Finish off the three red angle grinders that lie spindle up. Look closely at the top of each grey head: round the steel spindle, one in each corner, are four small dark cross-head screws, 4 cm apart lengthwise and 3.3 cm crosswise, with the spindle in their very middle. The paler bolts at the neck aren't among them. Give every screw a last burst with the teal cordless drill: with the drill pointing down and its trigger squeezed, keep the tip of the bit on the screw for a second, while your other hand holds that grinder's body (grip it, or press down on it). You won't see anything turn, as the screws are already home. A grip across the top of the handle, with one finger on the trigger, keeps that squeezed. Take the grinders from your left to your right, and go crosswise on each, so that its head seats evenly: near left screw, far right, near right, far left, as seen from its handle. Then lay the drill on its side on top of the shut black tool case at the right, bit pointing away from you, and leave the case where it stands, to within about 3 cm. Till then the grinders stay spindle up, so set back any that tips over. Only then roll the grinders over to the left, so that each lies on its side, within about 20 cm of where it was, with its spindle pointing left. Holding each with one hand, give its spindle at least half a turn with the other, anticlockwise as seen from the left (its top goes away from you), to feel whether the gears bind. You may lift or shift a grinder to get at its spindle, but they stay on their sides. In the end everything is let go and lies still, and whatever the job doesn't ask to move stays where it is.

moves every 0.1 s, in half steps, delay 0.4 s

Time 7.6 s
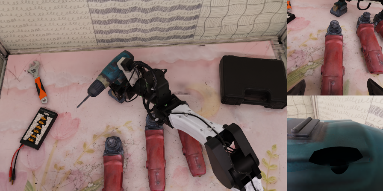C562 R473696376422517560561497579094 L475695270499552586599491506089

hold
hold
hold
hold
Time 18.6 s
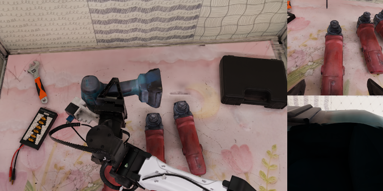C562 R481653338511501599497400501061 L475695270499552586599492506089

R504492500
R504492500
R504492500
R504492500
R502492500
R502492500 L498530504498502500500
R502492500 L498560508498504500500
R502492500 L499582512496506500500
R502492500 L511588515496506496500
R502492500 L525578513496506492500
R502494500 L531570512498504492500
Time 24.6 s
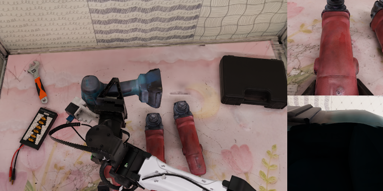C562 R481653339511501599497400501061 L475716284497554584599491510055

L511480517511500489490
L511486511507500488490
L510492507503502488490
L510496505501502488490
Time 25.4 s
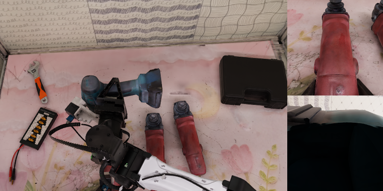C562 R481653339511501599497400501061 L474716287496552585600496507055

L508514492492504492490
L508512492492504492490
L508512494492504492490
L506512494492504492490
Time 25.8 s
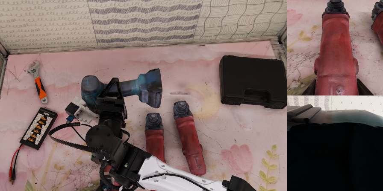C562 R481653339511501599497400501061 L474716287496553585600497506055

L506512494492504492490
L506512494492504492490
L506510494494504492490
L508508496494504494490
L508506496494504496490
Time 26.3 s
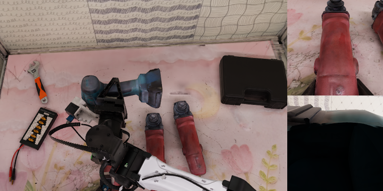C562 R481653339511501599497400501061 L474716287496553585600497506055

L506504498
L506504496
L506502498
L506502498
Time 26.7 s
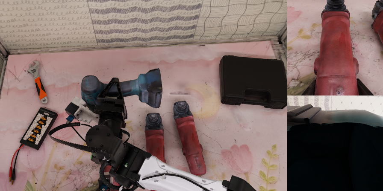C562 R481653339511501599497400501061 L474717287498554584600494506055

L506502498
L506502498
L506500498
L506500498
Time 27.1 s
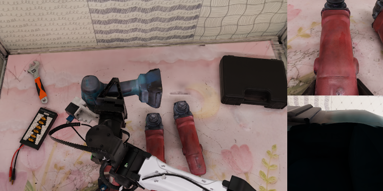C562 R481653339511501599497400501061 L474717287498555584600493506055

L506500500
L506500500
L504500500
L506500500
L506500500
L506500500
L506500500
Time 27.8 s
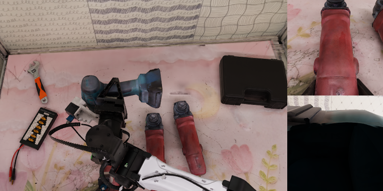C562 R481653339511501599497400501061 L474717287498555583600494506055

L506498500
L506498500
L504498500
R502500498 L504498500
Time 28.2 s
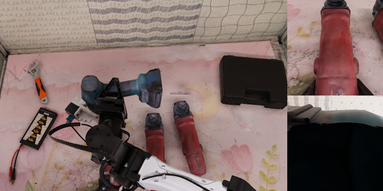C562 R481653339511501599497400501061 L474717287498555583600495506055

R502500498502500502490 L504498500
R504500494 L504498500
R507500490504498504490 L504498500
R509502482 L504498500
R507504476504496502490 L504498500
R506506468504496502490 L504498500
R502506462504494502490 L504498500
R500506460504494502490 L504498500
R502506462504492502490 L504498500
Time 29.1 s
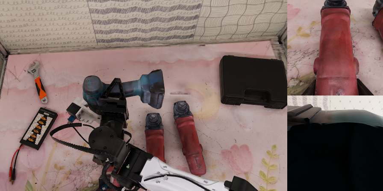C562 R482652338511500599499400500061 L474718287498555583600495506055

R502506466504494500490 L504498500
R501510472 L504498500
R497512480500496498490 L504498500
R495518484 L504498500
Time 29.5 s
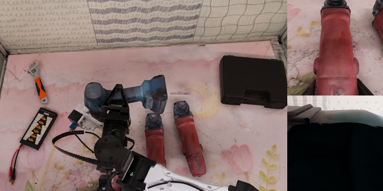C562 R483652333509498600500400498061 L474718287498555583600495506055

R495524490498496494490 L504498500
R494528496498498494490 L504498500
R494532500498498492490 L504498500
R494536504498500492490 L504498500
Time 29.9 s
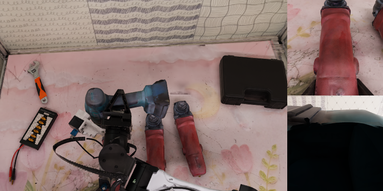C562 R484651330507497600502400497061 L474718287498555583600495506055

R494536504496500492490
R494542506496500492490
R494546508497500490490
R494548508497500490490
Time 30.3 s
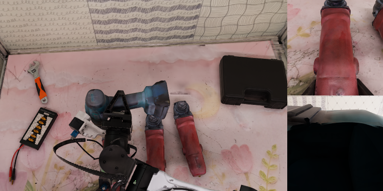C562 R484652329507497600502400497061 L474718287498555583600495506055

R492550506495500490490
R490552505495498488490
R490552505495498488490
R488552505495498488490
R488552505495498488490
R488552505495498488490
R490550505495498488490
R490548505497498490490
R490540505496498492490
R492526504
R498506502
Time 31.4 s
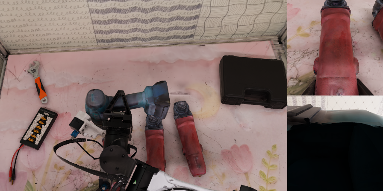C562 R484652329507497600501400497061 L474718287498556583600494506055

R502490500
R504488500
R506488500
R504488500
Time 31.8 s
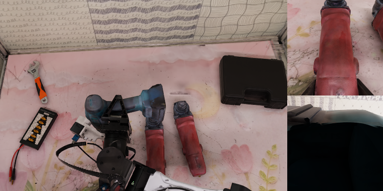C562 R482659330506499600496400499061 L474718287499556583600494506055

R504488500
R504488498
R504488498
R504488498
R504488498
R504490500
R506490502
R506490504502502502490
R508492504
R508494504
R506496504
R504498502500502498490
R502502502
R500504502
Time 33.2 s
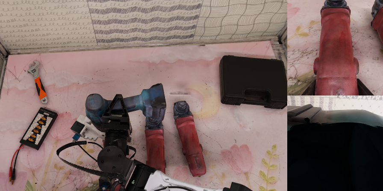C562 R483659330506499600497400499061 L474718287499556583600493506055

R498506502
R496510502
R496512502498500496490
R494516504
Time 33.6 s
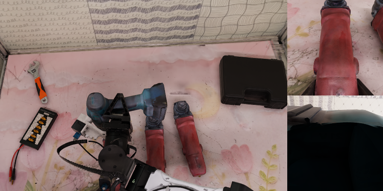C562 R484659331507498600497400499061 L474718287499556583600494505055

R494518504498500494490
R492520504498500494490
R492524504496500492490
R492526504496500492490
R492530504496500492490
R492534504497500490490
R492540504495500490490
R492544504495500488490
R492546504495500488490
R494548504495500486490
R494550504495500486490
R492548504495500486490
R492546504495500488490
R492544504495500488490
R494540504495500488490
R492538504497500490490
R492534504497500490490
R492530504496500492490
R492526504496500492490
R492526504496500492490
R492526504496500492490
R492526504496500492490
R492526504496500492490
R492526504496500492490
R492522504496500492490
R494514504
hold
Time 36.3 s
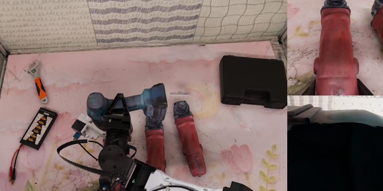C562 R484659331507498600497400499061 L474718287499556583600494505055

hold
hold
hold
hold
